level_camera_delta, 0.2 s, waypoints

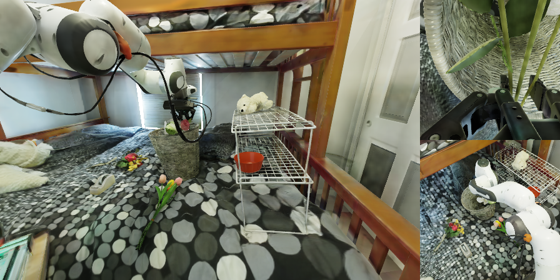R -141 195 932, 6 93 37, -99 0 15, 29. Camera 476, 0 30 95, 100 1 0

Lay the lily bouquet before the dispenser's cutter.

R500505504500501501471
